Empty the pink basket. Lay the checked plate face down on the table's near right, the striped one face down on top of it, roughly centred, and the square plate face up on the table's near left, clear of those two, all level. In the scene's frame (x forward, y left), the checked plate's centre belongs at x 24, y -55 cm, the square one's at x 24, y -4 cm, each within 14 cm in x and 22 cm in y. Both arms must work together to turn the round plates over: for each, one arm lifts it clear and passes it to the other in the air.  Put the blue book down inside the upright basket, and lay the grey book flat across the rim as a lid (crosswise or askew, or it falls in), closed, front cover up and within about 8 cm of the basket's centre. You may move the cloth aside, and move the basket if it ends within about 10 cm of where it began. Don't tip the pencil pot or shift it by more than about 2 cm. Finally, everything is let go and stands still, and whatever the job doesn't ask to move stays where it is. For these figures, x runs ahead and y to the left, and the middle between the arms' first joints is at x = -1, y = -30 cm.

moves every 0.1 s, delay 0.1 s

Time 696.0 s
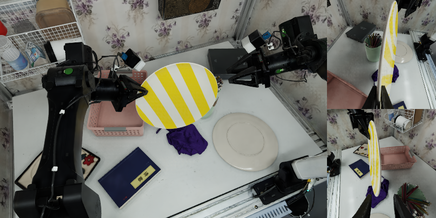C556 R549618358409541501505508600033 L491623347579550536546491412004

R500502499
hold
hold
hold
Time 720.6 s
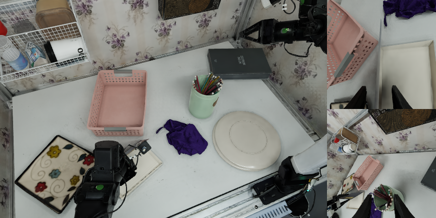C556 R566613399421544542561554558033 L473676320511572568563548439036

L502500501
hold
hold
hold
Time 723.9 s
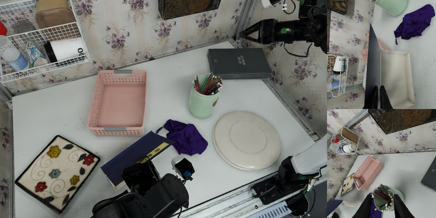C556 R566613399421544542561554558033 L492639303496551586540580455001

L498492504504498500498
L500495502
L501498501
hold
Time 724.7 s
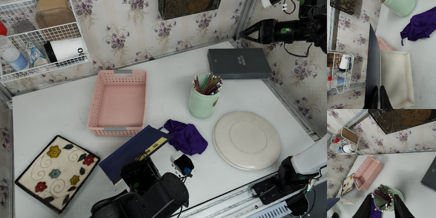C556 R566613399421544542561554558033 L491636304494546588541582460001

L498482516499497500498
L496463533499494500498
L495451549499492499498
L499454554499494500498
L501467558497495500498
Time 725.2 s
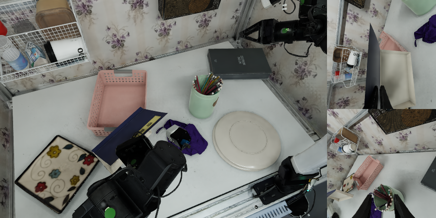C556 R566613399421544542561554558033 L488623316483545588546582466001

L501476562497495500498
L499481567498494499498
L499486570498493499498
L498488571499492499498
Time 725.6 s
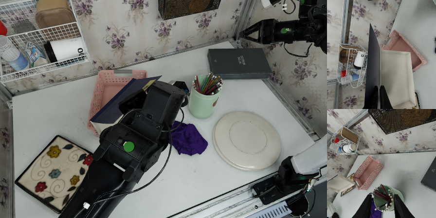C556 R566613399421544542561554558033 L486614337472547584548582469001

L497489572499491498498
L495500569499490498498
L493511565498489499498
L492527554497490499498
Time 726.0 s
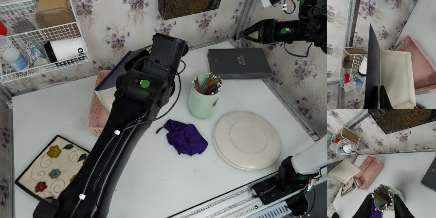C556 R566613399421544542561554558033 L485610362463546581552582476001

L492535546496490500498
L492531532497492499498
L493520524500493499498
L494509512501496498498
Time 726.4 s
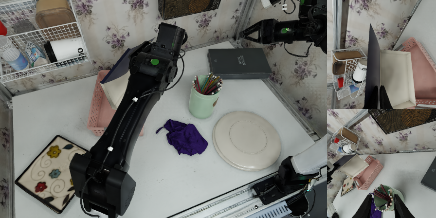C556 R566613399421544542561554558033 L483620378456549575552582477001

L495501505502497498498
L497499503502498498498
L498499502502498498498
L498499502502498498498
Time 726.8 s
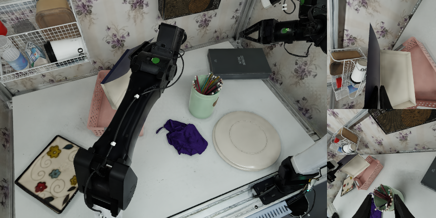C556 R566613399421544542561554558033 L482622379455549574553582478001

L498500502
L498501502
L498501502
L499502502
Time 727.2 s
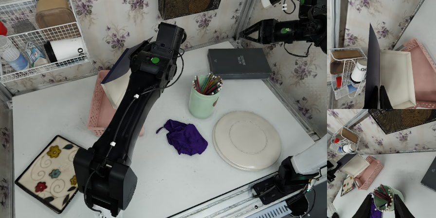C556 R566613399421544542561554558033 L482621379454549574554582480001

L500502501
L500502501
hold
hold
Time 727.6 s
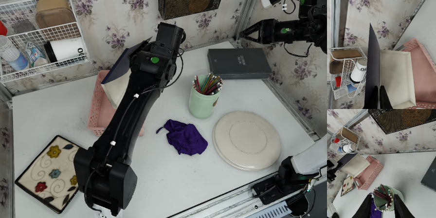C556 R566613399421544542561554558033 L482622380454549574555581480001

hold
L500520503499496500498
L501539507499492500498
L501559509499489501498
L502572509498487501498
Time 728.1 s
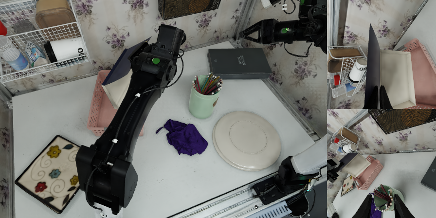C556 R566613399421544542561554558033 L481626381451548573556581484001

L499570508498487499498
L497560508500486497498
L484546507502486493498
L472540505501485489498
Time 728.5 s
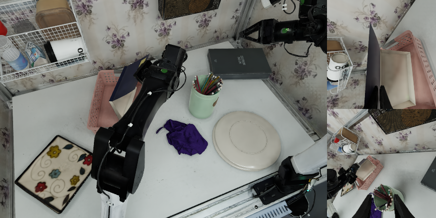C556 R566613399421544542561554558033 L480648385443551564559580488001

L459535504500486485498
L452535504499487482498
L458542502497493480498
L468548500496498477499
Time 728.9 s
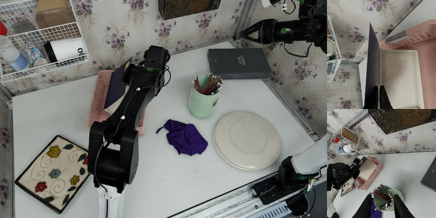C556 R566613399421544542561554558033 L465655388439556556568573502001

L480552498496502477499
L488548498497504477499
L495541498499505479499
L500538498499505480499
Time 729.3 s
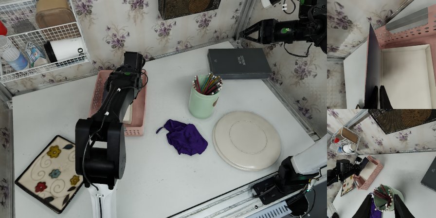C556 R566613399421544542561554558033 L453668388447567552580559504001

L506526498499505485498
L511515498499505490499
L513509497499505493499
L512509495498504495499
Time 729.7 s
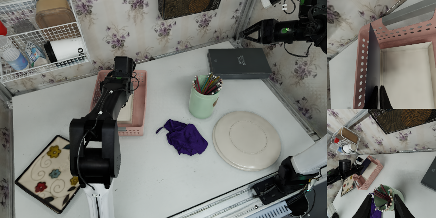C556 R566613399421544542561554558033 L451674388456572553587550504001

L511508494497504496499
L510507494497503496499
L508505494497503497499
L506504494498502498499
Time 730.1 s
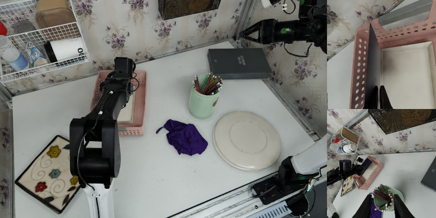C556 R566613399421544542561554558033 L451675388457573554587549503001

L506504494497502498499
L505504495497501498499
L503504495497501498499
L503504496
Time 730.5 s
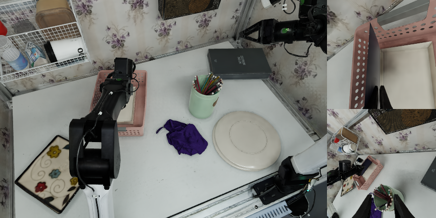C556 R566613399421544542561554558033 L452675388458573554588548503001

L502504496
L501504497
L501504497
L501504497
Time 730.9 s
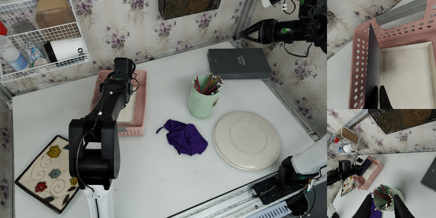C556 R566613399421544542561554558033 L452675387460574554588547502001

L501504497
L501504498
L501503498
L500503499
L500503499
L500503499
L500503499
L500502499
L500502499
L500502499
L500502499
L500502499
L500502499
R517521505502503494510 L500502499500500500517
R534543509504506489510 L500502499500500500517
R547561513506509484515 L505486500500500501512
R552563515510510481511 L507463507504498503500
R551555516514509479516 L510445511506498504500
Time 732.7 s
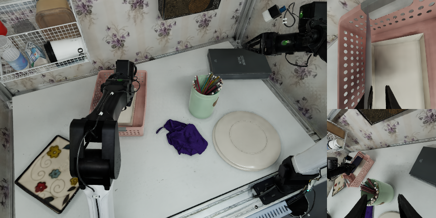C556 R575629401428552545569551551049 L455678384464580549590543496017

R552550518516508478510 L512434514508498504500
R553549520517508477515 L503439509507498504495
R554551522517508477510 L492447503505497504495
R553552522516508477515 L478465500503497503492
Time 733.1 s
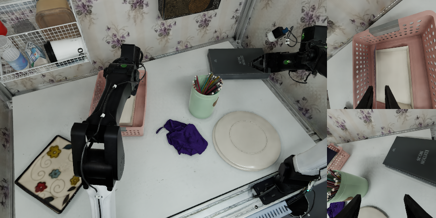C556 R591650404443561555582534547069 L462662386466579552591542496014

R552553524514508478511 L466475500504497501495
R549551525512507480511 L466497503504498499500
R545546524511505483506 L471512506505499499500
R538536523510503486500 L487520510506501498500
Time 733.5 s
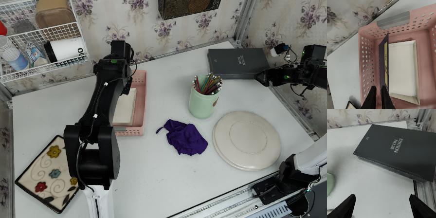C556 R606670408459566564590516541085 L455664382468583546592538496006

R532529521509502489500 L499517516509503497500
R525522519508500492500 L511510522511503496500
R520520515506500495500 L519510523511502495500
R514514511505499496500 L523513523509501495500
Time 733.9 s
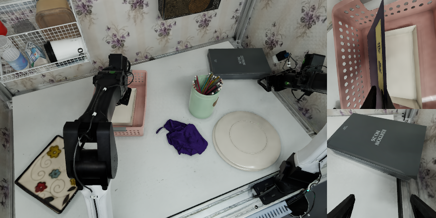C556 R616681414467565568592506539087 L456676380475587542595531493006

R510509508504499498500 L525520521507501494500
R505503506504498498500 L516529520505501495500
R502500505503498499500 L504533518504500496500
R500499504 L496533518504499496500
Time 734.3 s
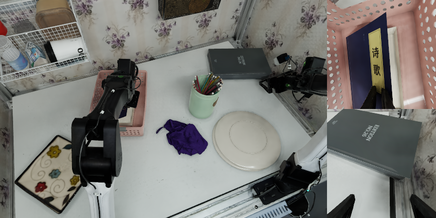C556 R619684415468565569592503539087 L465684381484590541597522490006

R499499503 L492531519505499497500
R499500503 L490518519506499499500
R499500503 L490506519508499501500
R500500502 L492479508507499502505
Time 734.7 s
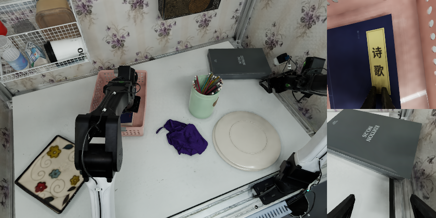C556 R619684416468564570592503539087 L465692381489591539598516489006

L495453498506498503505
R500498502 L494433484508499502508
R500498501 L493414476511500502505
L485411467517503499500
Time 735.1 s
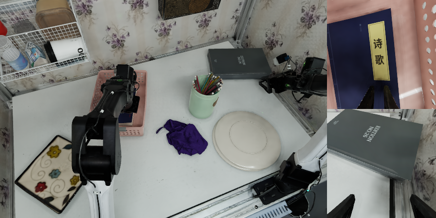C556 R619685416467564570591503540087 L466686376490592537598515489013

L476421460520504498500
L466438452521506496500
L463444454524508496500
L466444458527510496500
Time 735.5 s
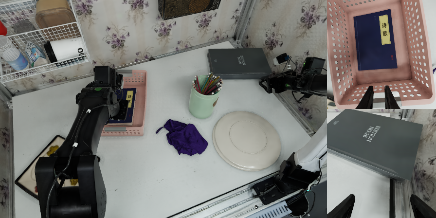C556 R619685416467564570591503540087 L460666356498589546599508490014

L469440459529512496500
L470439458529513496500
L471440456529514497500
L473444451527515497500
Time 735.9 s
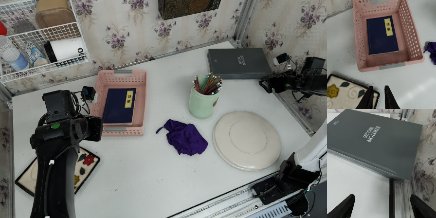C556 R619684416467563570591502540087 L448652336509577563599499487014

L477448447525516497500
L482453450523517498500
L487457454521517499500
L494461468519516502500
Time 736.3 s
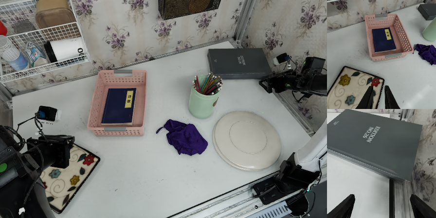C556 R619684416467563570591502540087 L437640317519562576598491483014

L497467478516514505500
L502478490512512506500
L502484497509509507500
L499488501507506509500
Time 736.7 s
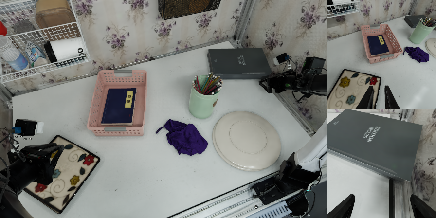C556 R619684416467563570591502540087 L436633309529553580596489473014

L495489502506503509500
L493489503506502510500
L492490503505501510500
L492491503505501509500
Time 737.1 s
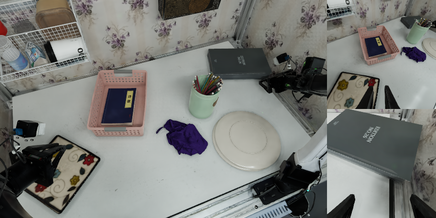C556 R619684416467563570591502540087 L437632309531551580595490469014

L493493502504500507500
L495496501502500504500
L498498501
hold
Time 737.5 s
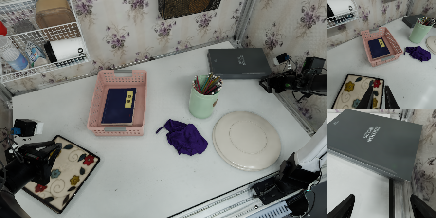C556 R619684416467563570591502540087 L436631309529550582595497468014

hold
hold
hold
R500506509
R500513518
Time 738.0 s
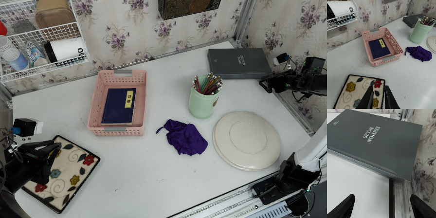C556 R619684416467563570591502540087 L435630310528550582595498468014

R501517523
R499519522
R496513519
R495507518
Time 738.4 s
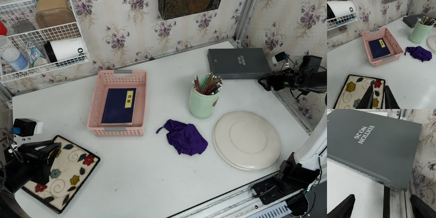C556 R620688422467564570591503541087 L435630310528550582595498468014

R495504517
R495506516
R495507513
R496509510
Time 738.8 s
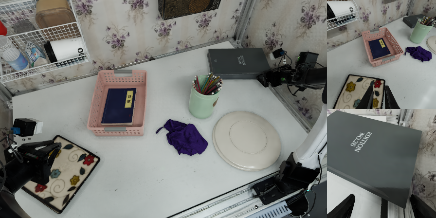C556 R619687427467563571591502541087 L435630310528550582595498469014

R490507499498500500500
R484506491498498500500
R478505483498496500500
R475504477499495500500
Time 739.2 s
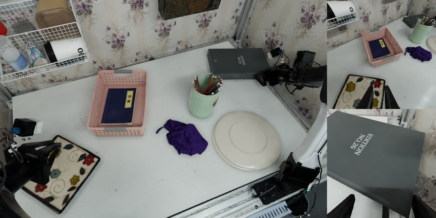C556 R617688428467563570591502542087 L435630310528550582595498469014

R471499474500493500500
R468496474501491500500
R465495475502489500491
R462496474502488500491
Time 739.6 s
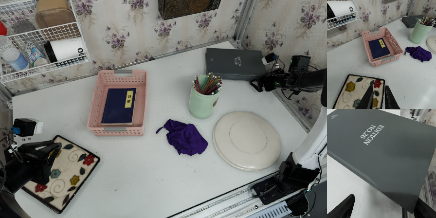C556 R610689420463565566589503546085 L435630310528550582595498469014

R460497475503488501487
R458497476503487501492
R458497478503487501488
R457496480503487501491
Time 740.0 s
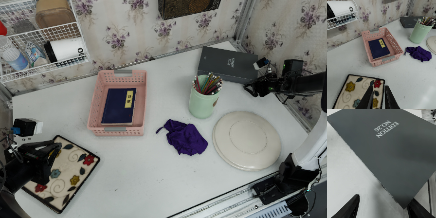C556 R599689413457565562583503555069 L435630310528550582595498469014

R457496482503487501487
R456496484502487501492
R457497487502488501488
R457498488502488501492
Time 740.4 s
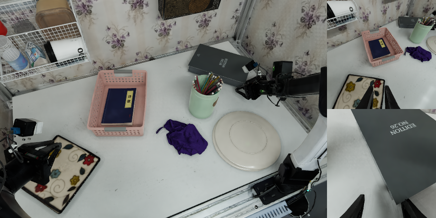C556 R586689409449565557576503565054 L435630310528550582595498469014

R457498489502489501489
R457499491502489501493
R461499493501491501495
R466500496501492501500
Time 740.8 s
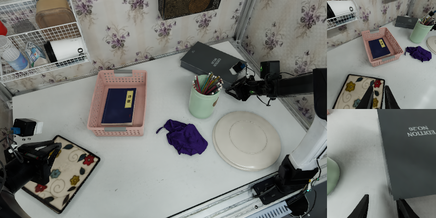C556 R573688406443564551567502574041 L435630309528550582595498469014

R475501500500495501500
R482502502500497501500
R489503501
R494504501
